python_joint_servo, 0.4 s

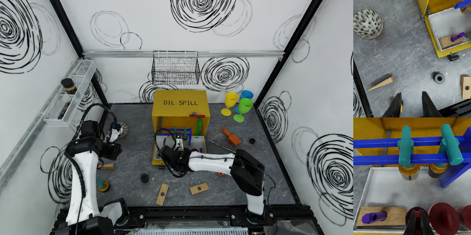R joints 62 114 77 -25 44 52, 312 42 106, 77 -1 -63, -2 -100 -1, 6. L joints 17 64 67 -71 16 33, 240 327 230, 44 -16 -88, -34 -94 0, 28. Camera -119 63 901, 64 -2 -77, -1 -100 1
right.servo_j([1.074, 1.984, 1.346, -0.433, 0.770, 0.907])
right.gripper.move(0.006)
left.servo_j([0.296, 1.110, 1.172, -1.231, 0.285, 0.568])
left.gripper.move(0.028)

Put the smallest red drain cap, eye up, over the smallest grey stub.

right.servo_j([1.080, 1.993, 1.319, -0.409, 0.759, 0.911])
right.gripper.move(0.000)
